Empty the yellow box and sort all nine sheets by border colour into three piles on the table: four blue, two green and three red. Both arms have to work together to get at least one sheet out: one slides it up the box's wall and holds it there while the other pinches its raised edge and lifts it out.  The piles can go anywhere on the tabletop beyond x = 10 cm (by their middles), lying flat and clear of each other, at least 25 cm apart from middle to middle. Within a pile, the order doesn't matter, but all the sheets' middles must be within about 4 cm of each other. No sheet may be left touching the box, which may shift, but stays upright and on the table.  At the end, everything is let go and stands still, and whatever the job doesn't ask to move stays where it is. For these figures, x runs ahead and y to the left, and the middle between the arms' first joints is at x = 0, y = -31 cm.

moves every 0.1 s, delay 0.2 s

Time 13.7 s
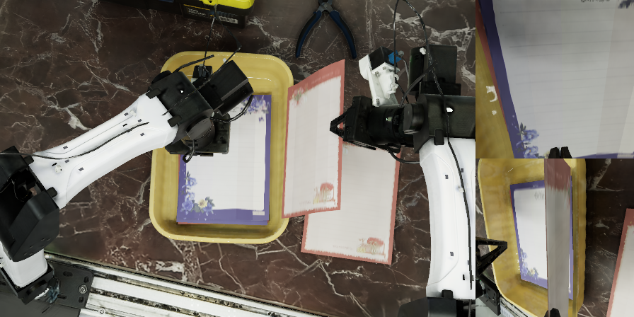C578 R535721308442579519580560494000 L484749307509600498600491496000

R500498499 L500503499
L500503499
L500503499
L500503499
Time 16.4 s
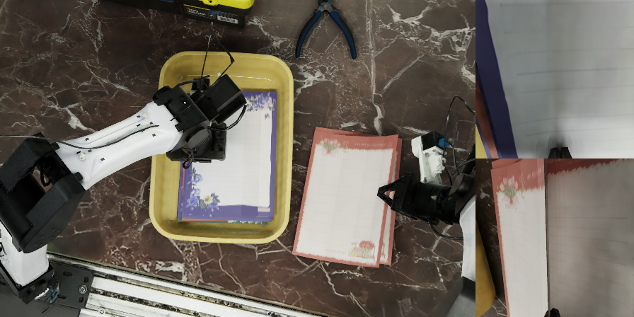C578 R562757288444579525578560482000 L482767308510599498599490496000

R508519502504497500522 L503515497499501500500
R504511501502497501522 L508515496499501497500
R508498498501498502540 L514515495499501494500
R514489495499498502525 L518515494498500492500
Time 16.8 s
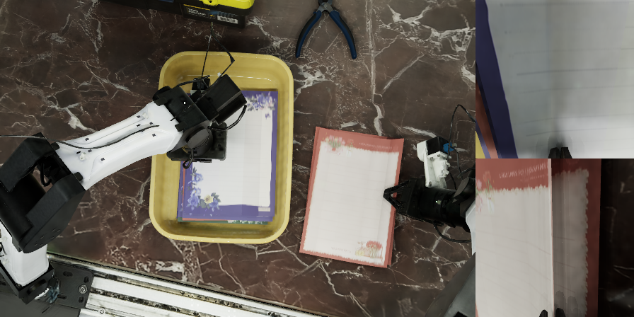C578 R567766289446579527579559486014 L483767308511599498599489496000

R512471496498499501513 L522515493498500490500
R505456497498498499500 L524515492497500490500
R481449500497497496500 L528515490497500488500
R464446504497497493500 L528515489497500488500
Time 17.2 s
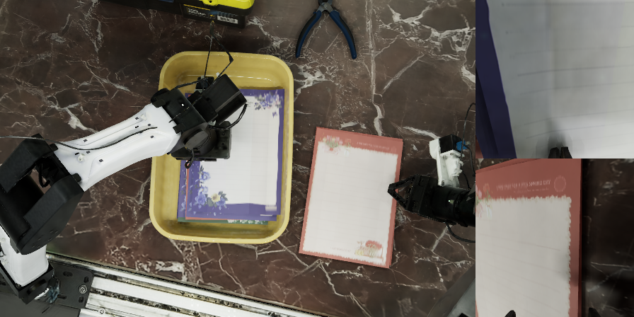C578 R572762289447579529580559487046 L487767309520598500598480496000

R442458513496497492500 L528516488496500489500
R434473520496500492500 L527516487496500489500
R432485526495503491500 L524516487496500491500
R436488532497506489500 L521516488496500492500
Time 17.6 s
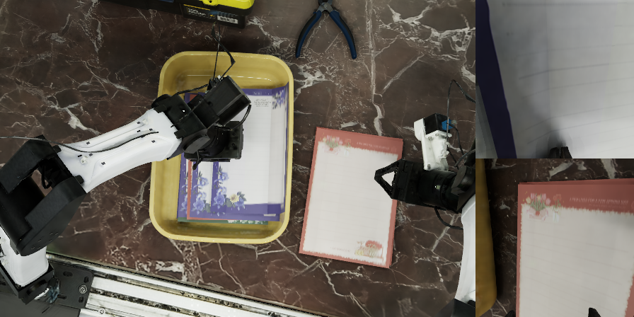C578 R559745293450582528585553496046 L496766308535594500594465496000

R439486539501508488500 L513516489496500496500
R440485544503509488500 L506516490496500500500
R449503540502509489500 L501516491497500502500
R457520534501509490500 L498516491497500503500
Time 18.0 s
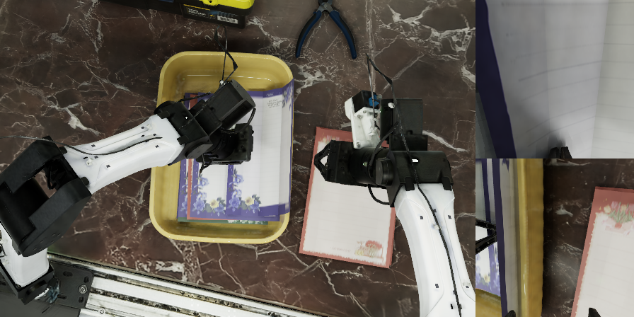C578 R533740300456587524589545500046 L502766307545589499589455496000

R476531524501509492500 L497517491497500504500
R489532518501508494500 L497517491497500505500
R499521515503507496500 L495516492497500505500
R503514511502505497500 L494516492497500505500
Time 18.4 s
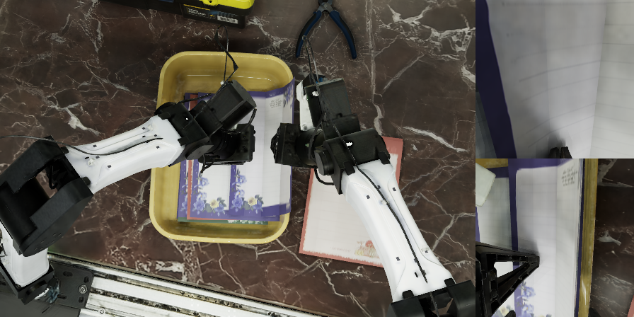C578 R518745307463590525592538499046 L503766307547588499588453496000

R501509508501503497500 L493516492497500505500
R501507506501502497500 L493516492497500506500
R501508504500502497500 L493516492497500506500
R501508504500501497500 L493516492497500506500
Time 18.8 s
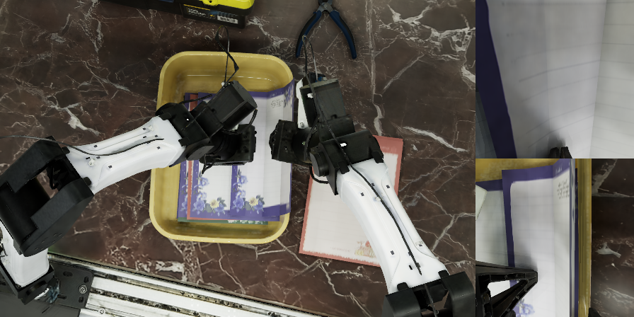C578 R518747309465589528593538496046 L504767307547588499588453496000

R501508503 L493516492497500506500
R501505501 L493516492497500506500
L493516492497500506500
L493516492497500506500
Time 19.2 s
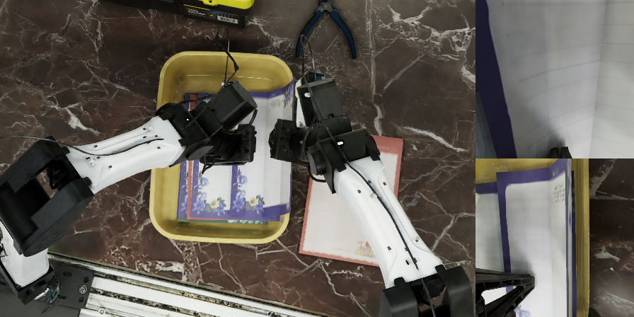C578 R518749310467590528593536495046 L504767307547588499588453496000

L493516492497500506500
L493516492497500506500
R500500500500500500460 L493516492497500506500
R500502500500500500460 L493516492497500506500
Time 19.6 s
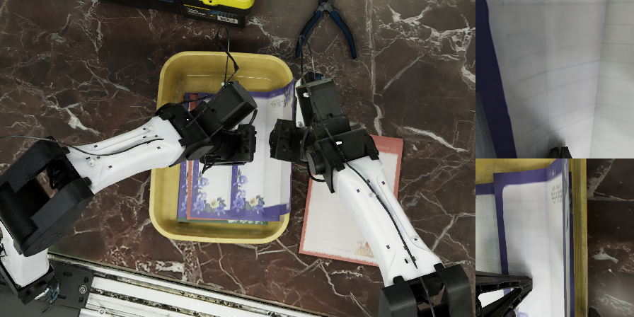C578 R518749310468590528593535495046 L504767307547588499588453496000

R500502500500500500474 L493516492497500506500
R500503500 L493516492497500506500
R499504499 L493511492497500506500
R499505499 L493506492497500506500
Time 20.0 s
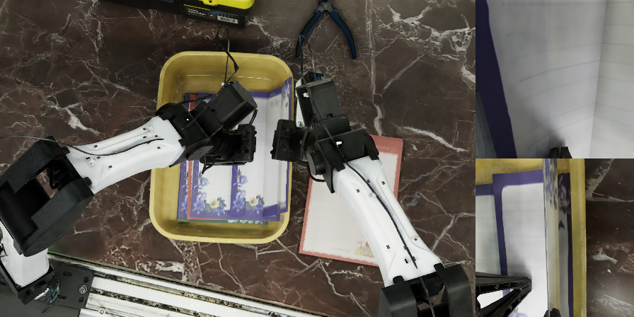C578 R518750310468590529594535495001 L504767307548588499588452496000

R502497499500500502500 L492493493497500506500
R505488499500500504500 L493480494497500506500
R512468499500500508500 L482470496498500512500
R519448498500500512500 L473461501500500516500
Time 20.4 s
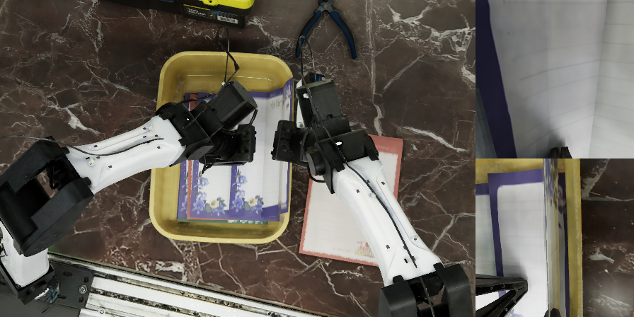C578 R519750310469591529594534495001 L503766306546589498589454497000

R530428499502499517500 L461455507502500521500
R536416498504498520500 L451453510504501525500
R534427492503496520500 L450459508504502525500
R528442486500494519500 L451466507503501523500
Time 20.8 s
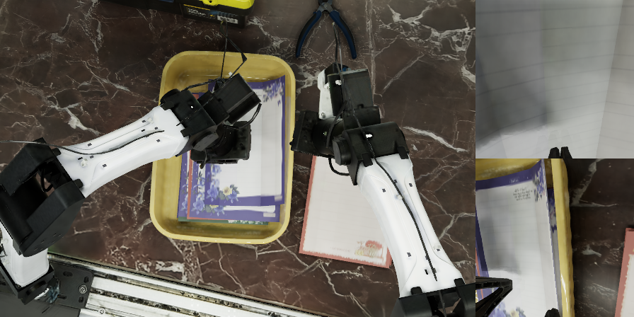C578 R527738312461587530590543490000 L497760306530595494595470498000

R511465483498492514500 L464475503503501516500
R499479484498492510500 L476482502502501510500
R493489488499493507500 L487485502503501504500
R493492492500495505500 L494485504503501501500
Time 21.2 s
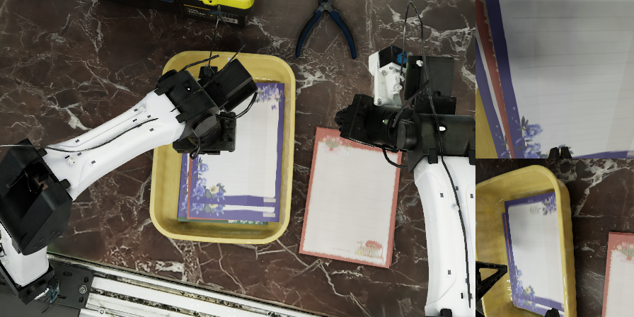C578 R538722312450580533582556490000 L486753308511599495599489497000

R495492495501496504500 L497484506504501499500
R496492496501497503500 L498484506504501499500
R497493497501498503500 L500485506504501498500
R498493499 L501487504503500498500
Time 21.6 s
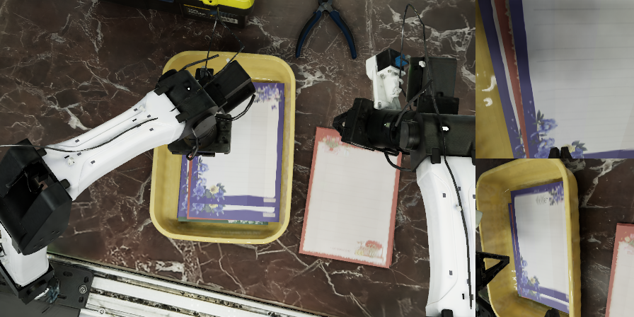C578 R536722310446579530581558492000 L484753307507600495600493496000

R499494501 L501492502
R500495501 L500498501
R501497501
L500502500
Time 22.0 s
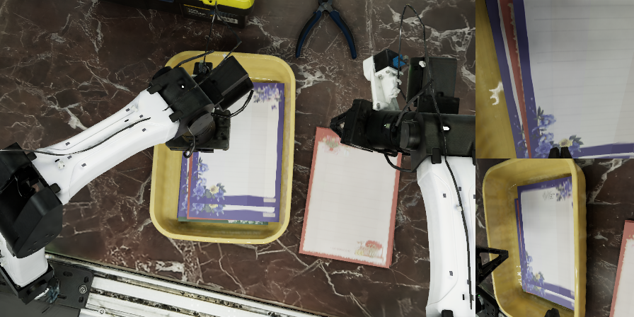C578 R535720309443577529580560494000 L484749309509600498600491496000

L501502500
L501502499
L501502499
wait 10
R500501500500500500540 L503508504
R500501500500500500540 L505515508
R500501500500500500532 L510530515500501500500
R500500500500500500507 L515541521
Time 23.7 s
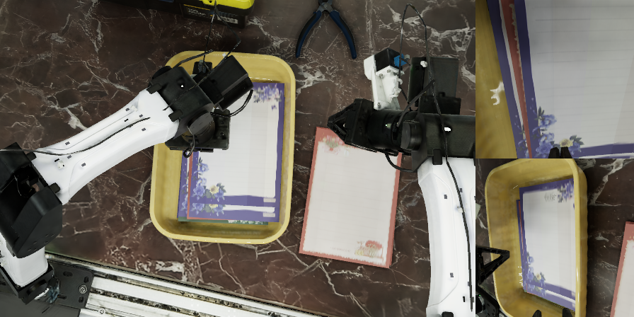C578 R535720309443577529579561494027 L483749309508600498600492496000

L514545519
L511543515
L508537509502502497500
L503536505
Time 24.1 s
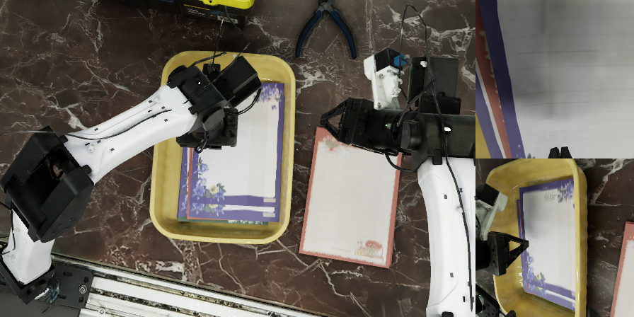C578 R535720309443577529579561494046 L487762313507600496600493496000

R495509501500500497500 L501527503
R490518502500500495500 L498521501
R483532502499501491500 L497521500
R477543502498501489500 L495521498
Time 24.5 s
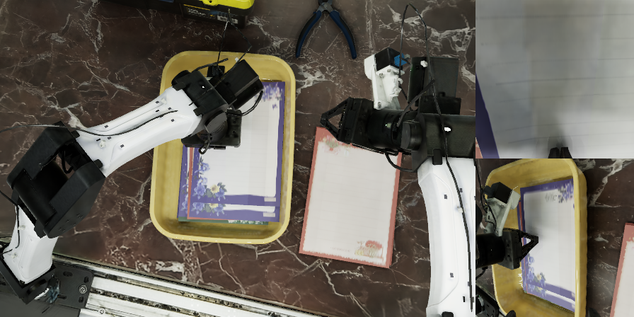C578 R535720310444577530580560495046 L489767314509600498599491495000

R476547504498502487500 L498521492498501500500
R478547508500503486500 L500521487498501498500
R479548511500504486500 L505521483497501495500
R479552511500504485500 L509521481496500493500
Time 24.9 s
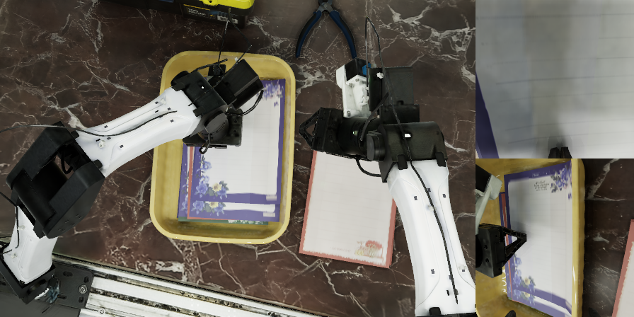C578 R528731309451583527585552496046 L489767315511599500599489495000

R483550510499505487500 L514521481495501490500
R487545508499505488500 L518521479494501489500
R494531508499505492500 L518521479494501489500
R499521506499504494500 L518521479493501489500
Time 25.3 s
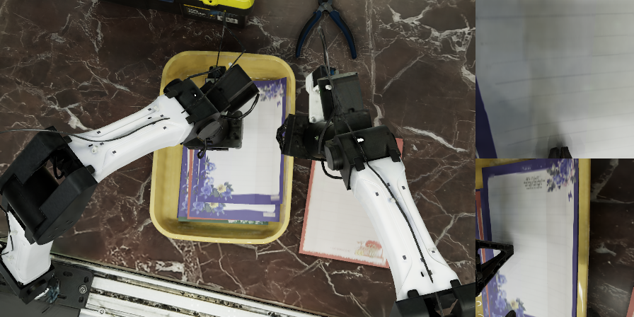C578 R520743310461588528591541497046 L492766314521598503598479495000

R501515503499503496500 L516521478493501489500
R501514500498502497500 L515521478493501490500
R500514498497501497500 L511521479494502492500
R499514497497501497500 L508520480494502495500
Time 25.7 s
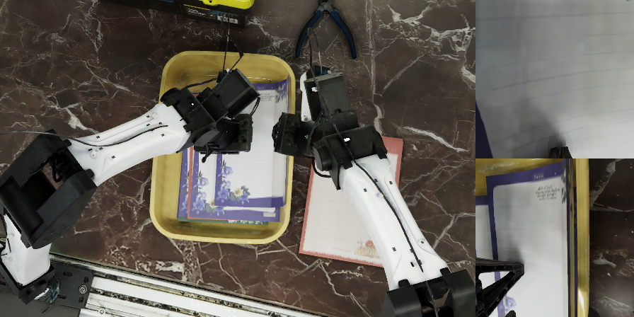C578 R519746312466589531593538495046 L500766312537593502593463495000

R499514497497500498500 L500521482494501499500
R499510497497500499500 L495521483494501502500
R500505499 L491521484494501505500
L489522484494501506500
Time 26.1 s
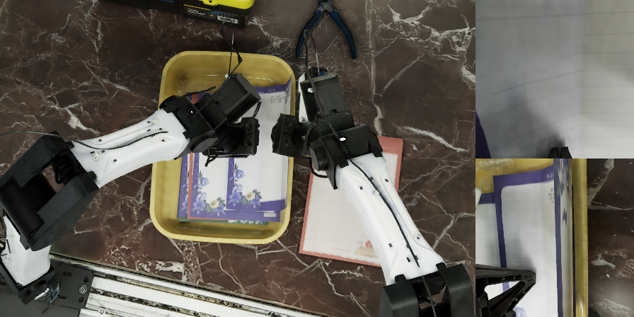C578 R519749312467590529593536494046 L505766311547588500588453494000

L489522485495501506500
L488522485495500506500
L488522485495500506500
L488522485495501507500
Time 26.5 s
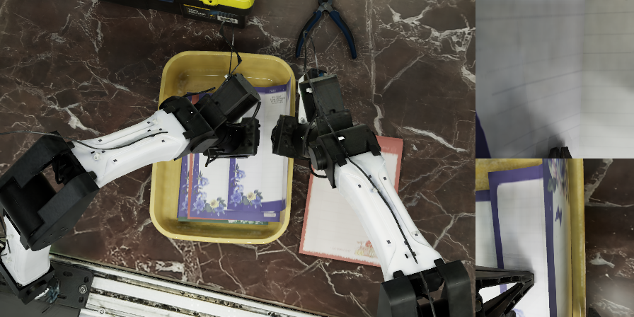C578 R519750311468590528593536493046 L506766310548588500588452494000

L487522485495501507500
L487522485495501507500
R500500500500500500460 L487522485495501507500
R500501500500500500460 L487522485495500507500
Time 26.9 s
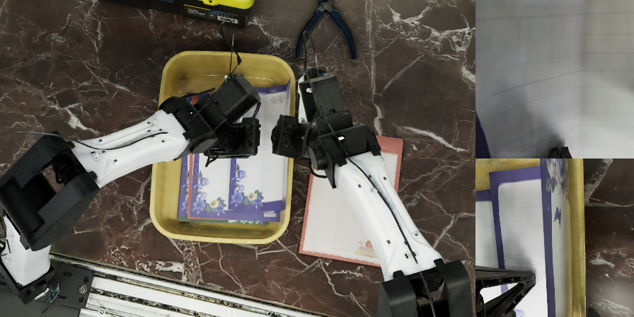C578 R519750311468590528593536493046 L506766310549587500587452494000

R500502500500500500474 L487522485495500507500
R500503500 L487522485495501507500
R500504500 L487517485495501507500
R500505500 L487512485495501507500
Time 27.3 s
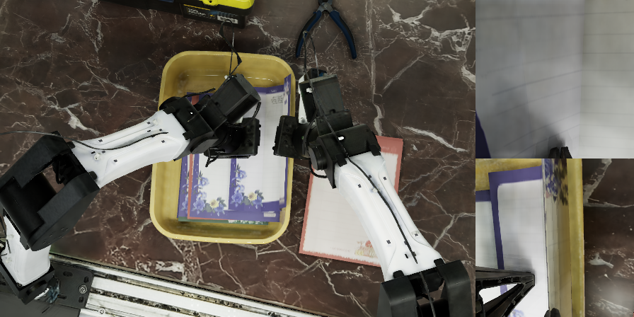C578 R519750311468590528593535494001 L506766310549587500587451494000

R503497500500501502500 L486498485495501508500
R506489500500501503500 L487485486495501507500
R513470499500501507500 L477473490496500513500
R519450498501500511500 L469463495498500516500
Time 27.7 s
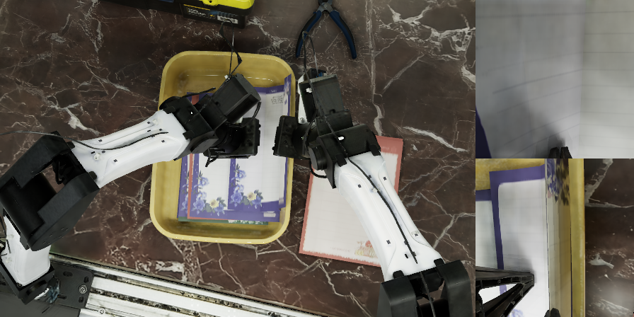C578 R519750311468590528593535494000 L505766310547588499588453495000

R529429499503499516500 L459457505501500522500
R535418496505498519500 L448457510502501526500
R533428491504496520500 L445467508501502527500
R527443485501494519500 L444477505500501526500
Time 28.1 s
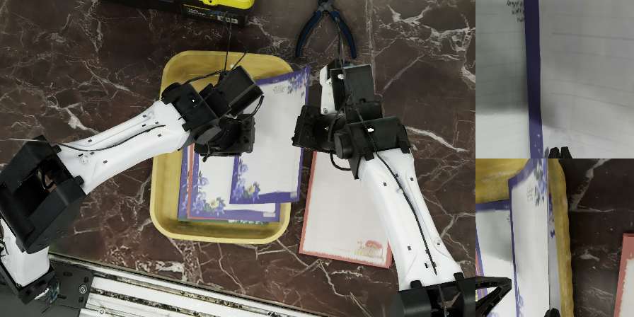C578 R527738314461587530589543489000 L499757309532595497594467496000

R511466483499493514500 L458490499499502520500
R499480484499493510500 L472496496499502513500
R492490488499493507500 L484500496499502508500
R492492491500495505500 L490500498499502505500
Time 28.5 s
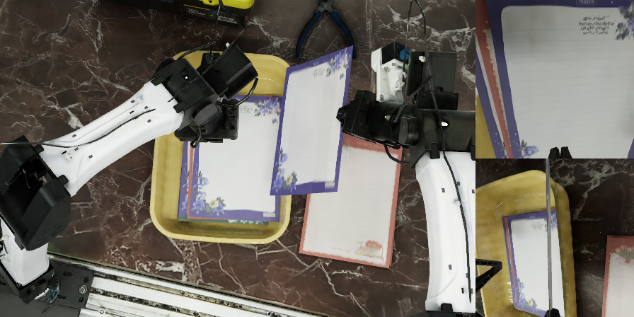C578 R539722314450580533582556489000 L488749313514599499599486496000

R494492495502496504500 L494500500500501503500
R495492497502497503500 L496499501
R497492498502497502500 L497500501
R498493499502498501500
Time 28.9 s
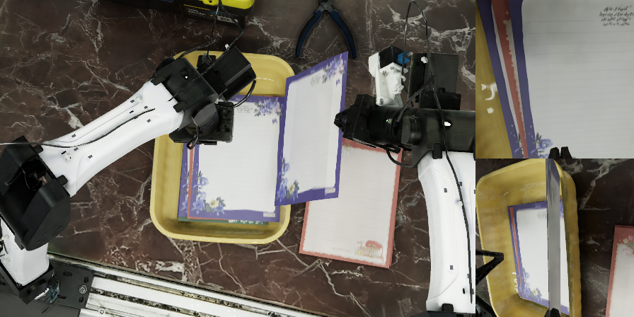C578 R537722311446579530580559491000 L485749312509600497599491495000

R499494500
R500496500
R501498500
R501498500
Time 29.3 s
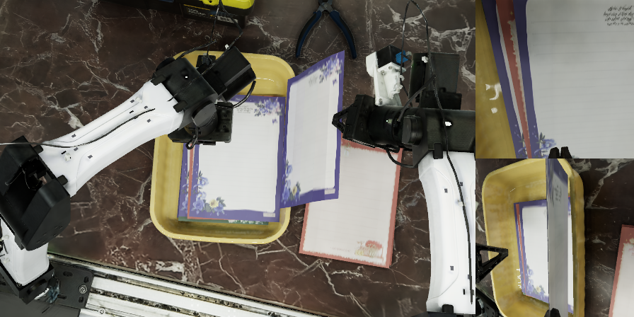C578 R536721311444578529580560493000 L484749312508600498600492495000

R500498500
hold
hold
hold
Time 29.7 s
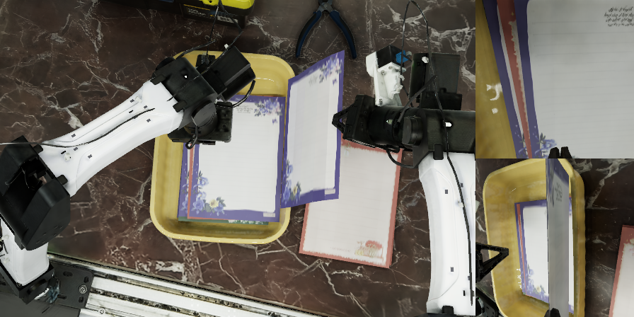C578 R536720311444577530580560494000 L484749312508600498600492495000

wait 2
R511502509500504499500 L503507498
R520503518500507498500 L505514496
R537505535499513496500 L508528493
R552511548498518494500 L510542488
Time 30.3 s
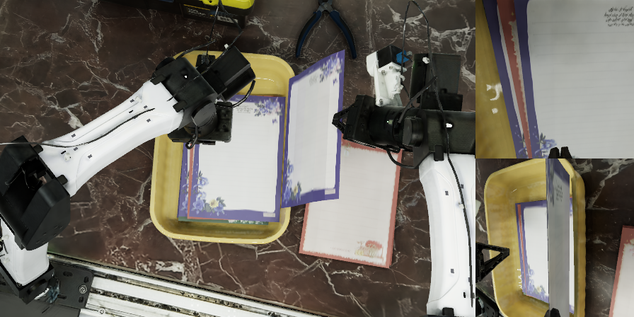C578 R537719311444577531580560494000 L484749312508600498600492495000

R563520556495522492500 L509550488
R567523557494524491500 L510551489
R569522559494525490500 L509544494
R569521558494525490500 L507538497
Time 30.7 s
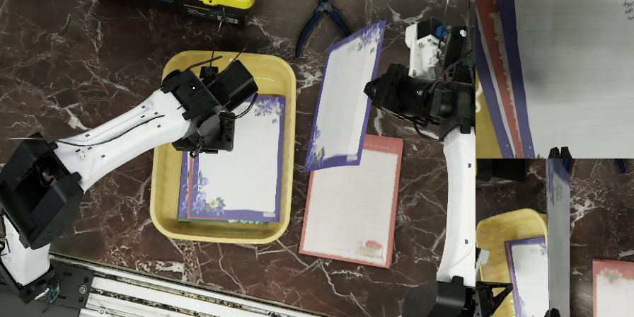C578 R552719326454579541580557482000 L485760309507600496600493494000

R570523555494526491500 L507525499
R571527551493526492500 L505516498
R568543536491523494500 L503516496
R564557522490520495500 L501517495
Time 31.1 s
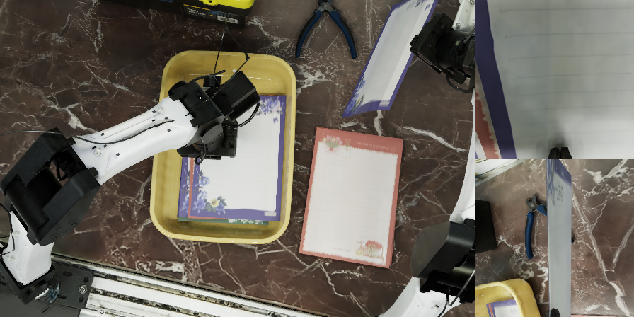C578 R572720347471581551579550464000 L486767309508600497600492495000

R554577497488513498500 L500517494
R548585485490508499500 L499517493
R542588480493504500500 L498517493
R539576481 L498517492
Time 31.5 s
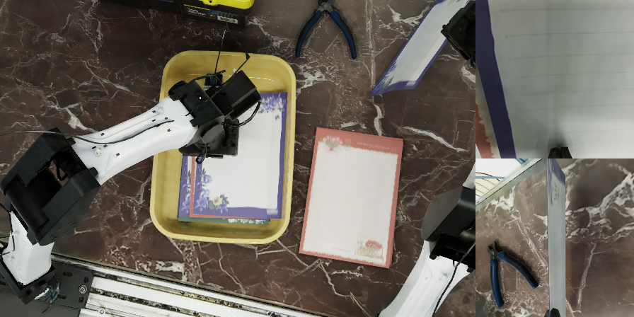C578 R590734353482586548573544448000 L487767310509600499599491495000

R535555490504498497500 L502516490498500499500
R531545493506497496500 L505516487498500497500
R525535497506497497500 L511516486498500493500
R518537495504497498500 L516516486497500490500
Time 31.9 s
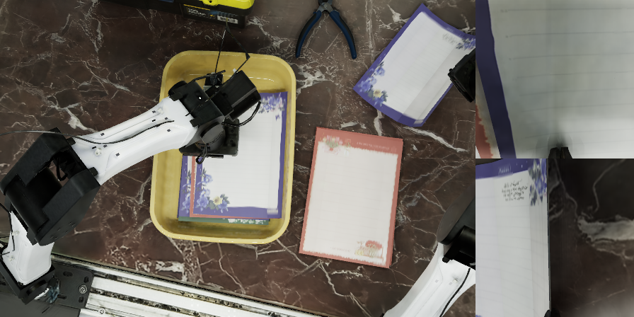C578 R601760343482589541570541441000 L488767310510599499599490495000

R511529496502498499522 L521516486496500488500
R506525497500498500522 L523516485496501487500
R508514492499499500540 L522516484495501487500
R513508487498499501525 L520516482495501487500
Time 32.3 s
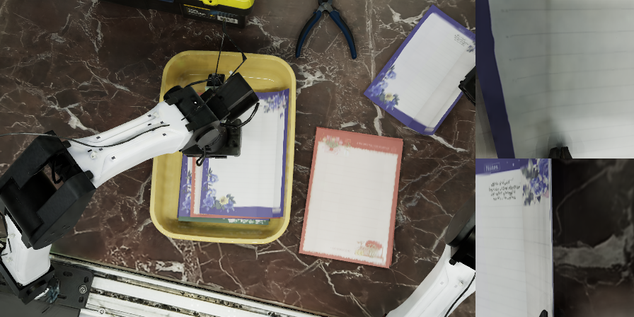C578 R607764342484587546572542445014 L491767310520598501598481495000

R513491485496500500513 L519516482495501488500
R510475487495500499500 L519516481495501488500
R492460491495497497500 L516516481494501490500
R477452491495495495500 L513516482494501492500
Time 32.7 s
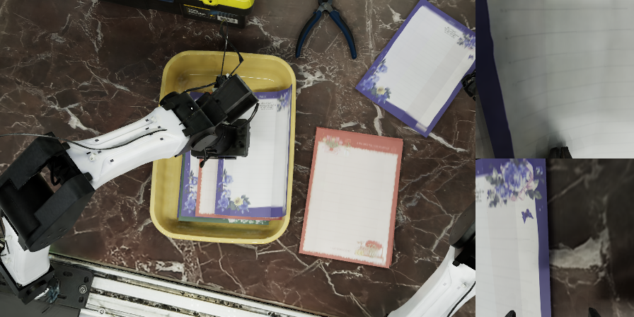C578 R611763340484587546572542445046 L498767310535594500594465495000

R450462481494491495500 L506517483494501496500
R431472475495488496500 L501517483495501499500
R419486469495486498500 L498517484495501501500
R420496467495486498500 L496517484495501503500
